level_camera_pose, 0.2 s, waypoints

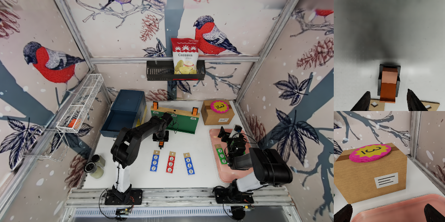R 409 772 482, 19 15 97, 97 9 -21, 96. L -44 847 445, 1 100 8, 100 0 -4, 45. Camera 899, -1 77 64, 100 1 0
R602693370519515597597509479096 L489712361501600508600500496045

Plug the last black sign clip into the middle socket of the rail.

L490715362503599511599498486046
